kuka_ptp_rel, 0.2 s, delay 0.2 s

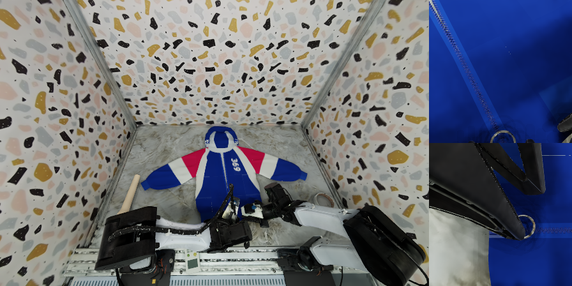R joints 28 80 19 0 -47 -51, 147 -86 31, -5 79 -61, 100 6 0, 10. L joints -81 95 45 -11 -36 -47, 154 -22 53, 65 -29 -70, -41 -91 0, 31. Camera -62 59 790, 65 -1 -76, -1 -100 1

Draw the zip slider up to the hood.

R: GRIP(0.0)
L: PTP_REL {A1 0.47, A2 0.79, A3 -0.40, A4 1.36, A5 0.23, A6 0.49}
L: GRIP(32.3)
